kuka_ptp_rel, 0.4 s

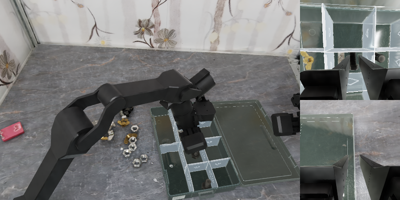R joints -24 93 55 -31 -24 -31, 345 -380 65, 47 24 -85, 24 -96 -14, 22. L joints -49 132 108 -53 11 25, 303 -93 38, 0 -30 -95, -97 -25 8, 18. Camera -120 2 701, 64 5 -76, 8 -100 0

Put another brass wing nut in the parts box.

R: GRIP(22.7)
L: PTP_REL {A1 0.00, A2 -0.51, A3 0.84, A4 -1.36, A5 0.00, A6 0.00}
L: GRIP(17.1)
